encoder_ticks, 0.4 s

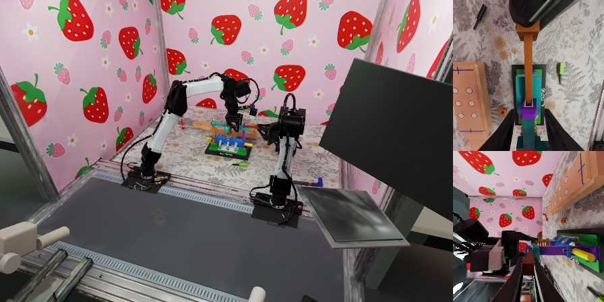R joints 4 88 20 66 -59 88, 312 -146 175, 48 88 -1, 0 -1 -100, 17. L joints -44 125 124 -78 10 43, 310 -37 158, 1 -26 -96, -100 -3 -1, 45. Camera -871 -350 872, 78 25 -58, 30 -95 0
2088,3053,2281,2803,1380,3050,17,1542,3468,3462,1160,2162,2540,45

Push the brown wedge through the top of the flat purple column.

2108,3056,2282,2811,1400,3053,0,1542,3468,3462,1160,2162,2540,46
